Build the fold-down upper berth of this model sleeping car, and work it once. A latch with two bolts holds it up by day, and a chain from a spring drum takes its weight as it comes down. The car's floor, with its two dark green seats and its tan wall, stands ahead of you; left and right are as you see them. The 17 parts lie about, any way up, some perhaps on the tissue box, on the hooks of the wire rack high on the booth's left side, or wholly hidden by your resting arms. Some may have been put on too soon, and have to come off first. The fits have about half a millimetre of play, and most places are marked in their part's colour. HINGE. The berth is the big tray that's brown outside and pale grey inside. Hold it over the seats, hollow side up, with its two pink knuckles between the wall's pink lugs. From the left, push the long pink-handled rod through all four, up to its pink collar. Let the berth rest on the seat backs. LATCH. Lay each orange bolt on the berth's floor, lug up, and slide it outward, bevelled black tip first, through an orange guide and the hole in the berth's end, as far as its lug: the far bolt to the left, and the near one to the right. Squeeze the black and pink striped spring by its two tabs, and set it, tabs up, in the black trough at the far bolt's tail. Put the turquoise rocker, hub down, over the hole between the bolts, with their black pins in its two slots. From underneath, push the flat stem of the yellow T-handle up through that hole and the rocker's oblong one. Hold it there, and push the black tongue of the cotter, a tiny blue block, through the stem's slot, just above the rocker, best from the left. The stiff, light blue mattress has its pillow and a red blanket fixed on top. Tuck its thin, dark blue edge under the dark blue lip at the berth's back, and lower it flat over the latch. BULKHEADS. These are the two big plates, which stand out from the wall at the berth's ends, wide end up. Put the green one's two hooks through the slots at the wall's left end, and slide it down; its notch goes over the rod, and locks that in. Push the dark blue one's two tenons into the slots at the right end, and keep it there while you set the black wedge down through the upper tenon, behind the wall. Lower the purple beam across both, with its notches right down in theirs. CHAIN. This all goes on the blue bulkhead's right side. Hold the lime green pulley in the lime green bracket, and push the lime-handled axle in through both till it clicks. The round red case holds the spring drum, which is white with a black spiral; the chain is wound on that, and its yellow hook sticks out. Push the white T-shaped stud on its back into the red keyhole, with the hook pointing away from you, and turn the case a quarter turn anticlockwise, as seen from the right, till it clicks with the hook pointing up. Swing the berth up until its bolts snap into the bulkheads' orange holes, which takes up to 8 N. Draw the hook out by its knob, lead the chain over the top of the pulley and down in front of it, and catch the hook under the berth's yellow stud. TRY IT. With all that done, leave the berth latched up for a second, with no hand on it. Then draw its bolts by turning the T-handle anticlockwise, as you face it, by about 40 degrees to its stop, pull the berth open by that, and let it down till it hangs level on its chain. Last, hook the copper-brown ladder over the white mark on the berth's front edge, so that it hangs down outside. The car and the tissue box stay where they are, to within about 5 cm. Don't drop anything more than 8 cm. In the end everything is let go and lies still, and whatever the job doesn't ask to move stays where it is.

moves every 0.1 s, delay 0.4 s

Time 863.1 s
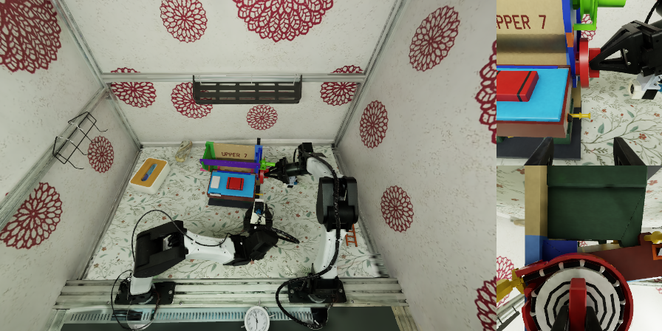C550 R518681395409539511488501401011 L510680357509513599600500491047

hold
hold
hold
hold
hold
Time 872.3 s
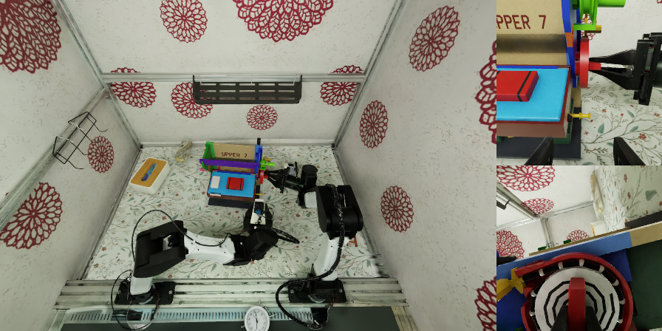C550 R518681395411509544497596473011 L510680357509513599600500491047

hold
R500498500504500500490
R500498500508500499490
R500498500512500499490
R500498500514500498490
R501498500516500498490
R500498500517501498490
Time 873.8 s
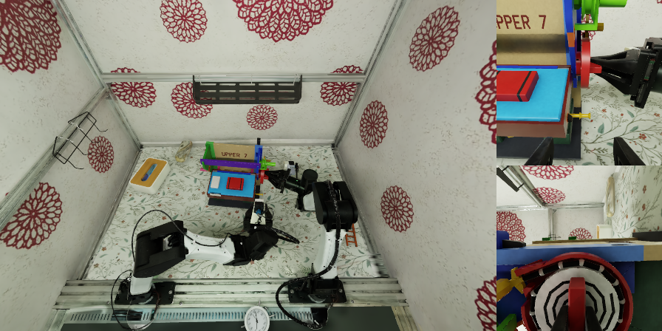C550 R518681395410500544498600497011 L510680357509513599600500491047

R500497500507502498490
R500497500507502498490
R500497500507502498490
R500497500506502498490
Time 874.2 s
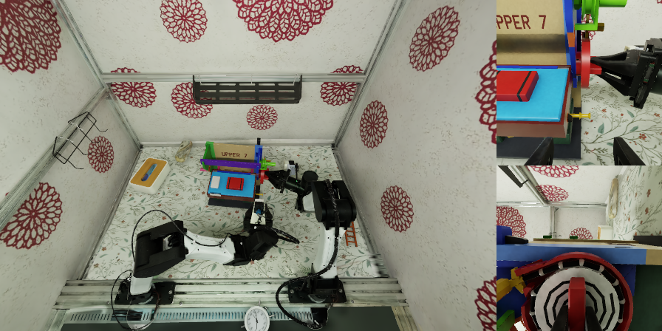C550 R518681395410498543498600501011 L510680357509513599600500491047

R500497500506501498490
R500497500506501498490
R500497501505501498490
R500498500505501498490
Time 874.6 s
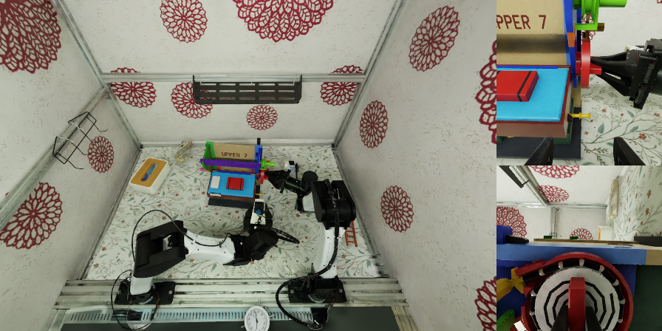C550 R518681395410498544498600502011 L510680357509513599600500491047

R500498500505500499490
R500498500504500499490
R500498500504500499490
R500498500503500499490
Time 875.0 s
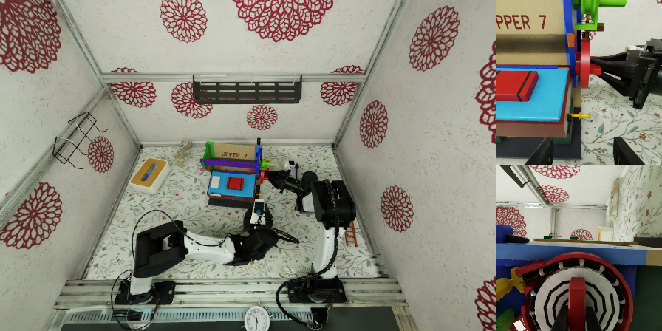C550 R518681395410497544499600503011 L510680357509513599600500491047

R500498500503500499490
hold
hold
hold
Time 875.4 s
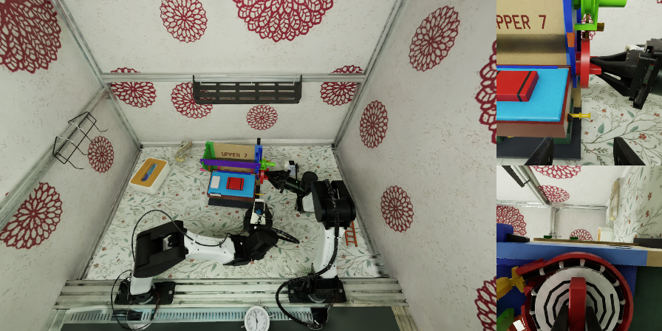C550 R518681395410497544499600504011 L510680357509513599600500491047

hold
hold
hold
hold
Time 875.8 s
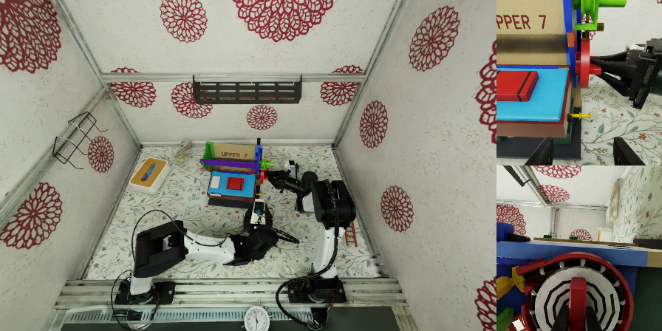C550 R518681395410497544499600505011 L510680357509513599600500491047

hold
R500498500499500500490
R500498501497500501490
R500498501495500501490
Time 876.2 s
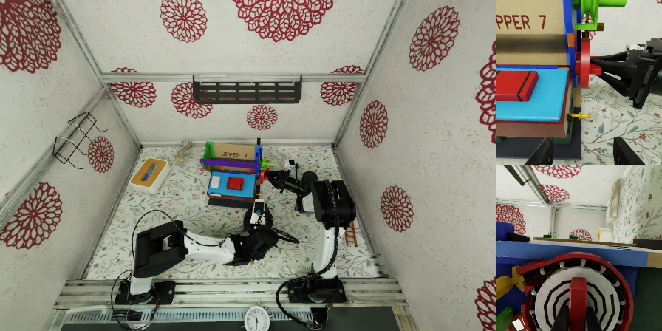C550 R518681395410497544500600506011 L510680357509513599600500491047

R500499501493500501490
R500499501493500501490
R500499501493500501490
R500499501493500501490
R500499501493500501490
R500499501493500502490
R500499501494500502490
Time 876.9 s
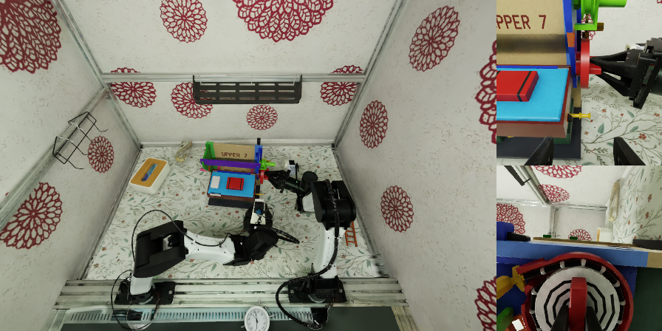C550 R518681395410498544500600506011 L510680357509513599600500491047

R500499501494500502490
R500499501498500501490
R501499501501500501490
R501499501502500501520
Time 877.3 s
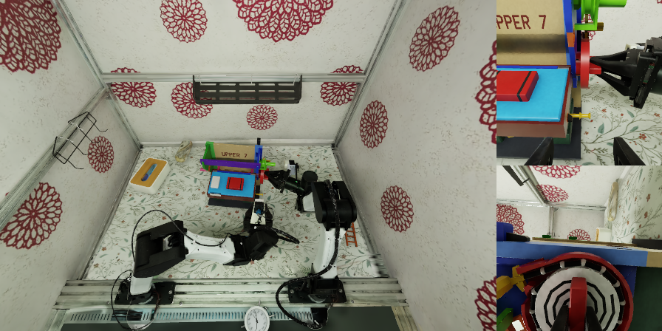C550 R518681395410498545501600505011 L510680357509513599600500491047

R501499501501500501520
R501500501500500501515
R501507502492500502500
R501508502490500503500
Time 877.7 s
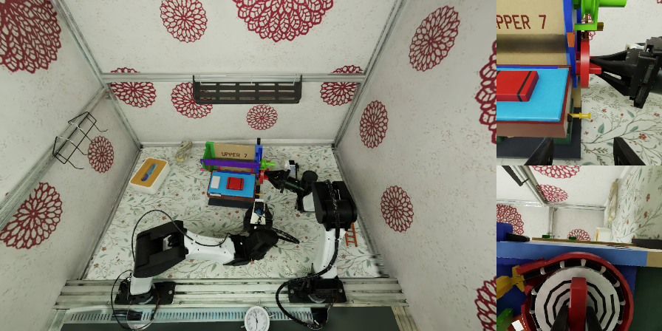C550 R518681395410499545501600506013 L510680357509513599600500491047

R501508502490500503500
R510507498490500503500
R517507495491500503500
R521507492492500502500
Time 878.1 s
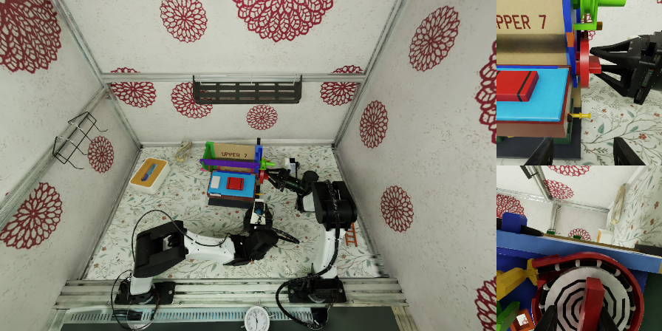C550 R518679395410496544503599515030 L510680357509513599600500491047

R519507493493500502500
R517507492494501501500
R513509491493500501500
R511514490490499501500
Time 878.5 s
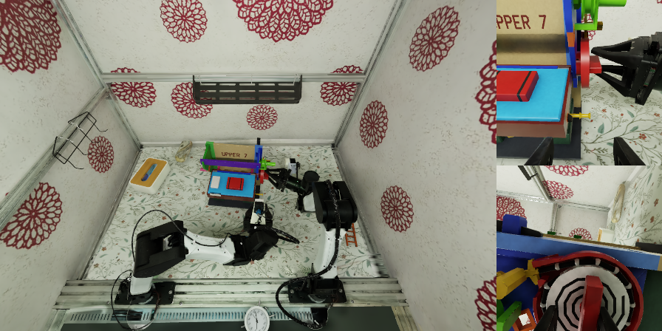C550 R519678394410496543502599513030 L510680357509513599600500491047

R511520491487499502500
R510522491485499502500
R510522491485500502500
R510522491485500502500
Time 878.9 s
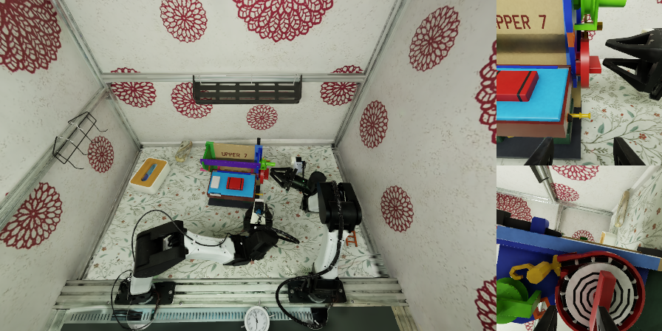C550 R524675393411493544502598519030 L510680357509513599600500491047

R509521493485500502500
R506521494486499502500
R503521495485499502500
R502521495485499503500
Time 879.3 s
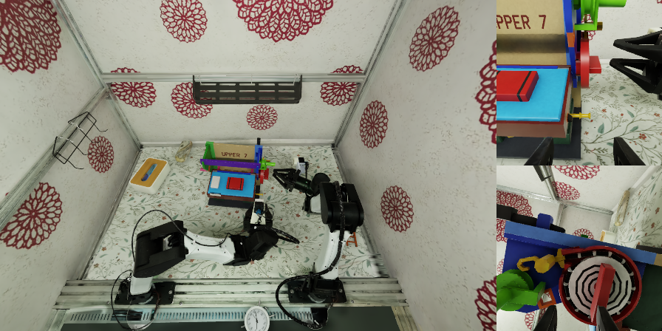C550 R527675392410494544503598520030 L510680357509513599600500491047

R502521496485500503500
R503521497485500503500
R503520498486500502500
R502517500489500502500
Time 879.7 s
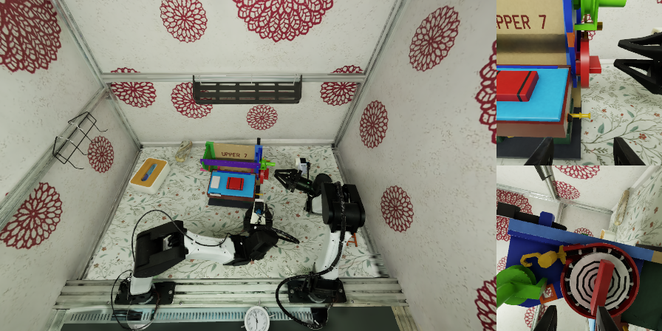C550 R528675391410494543503598520030 L510680357509513599600500491047

R501514500491500501500
R500510500494500501500
R500508501496500500500
R500505501
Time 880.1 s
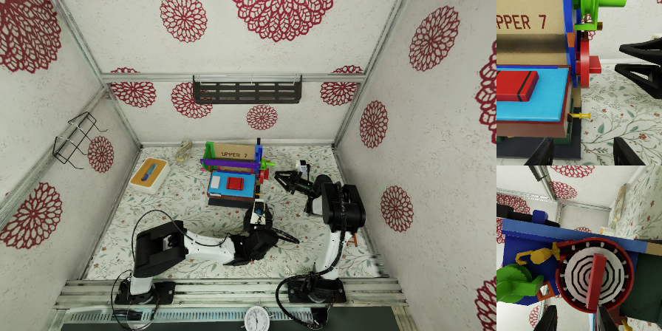C550 R529677390410495544501599514030 L510680357509513599600500491047

R500503501
hold
hold
hold
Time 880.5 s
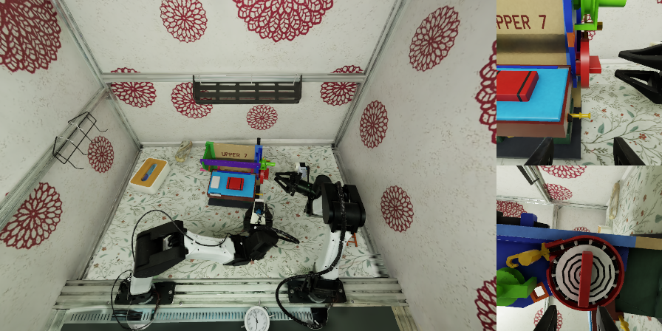C550 R529679390410497544500600507030 L510680357509513599600500491047

hold
L489510497500497500460
L479520494501494500460
L474525493501492500473
L467522497502492499495
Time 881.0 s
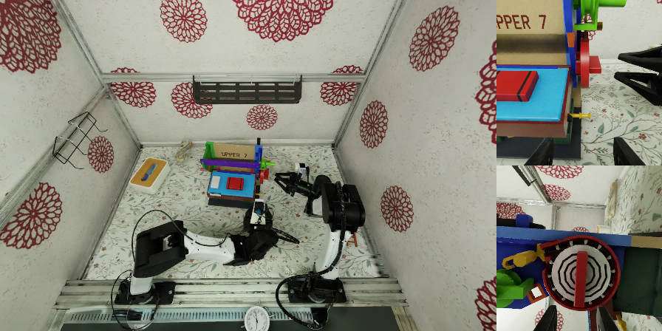C550 R529680390410498544500600506030 L510680357509513599600500491047

L464518503502493497500
L462515507502494497500
L464509511502495496500
L465503516503496494500
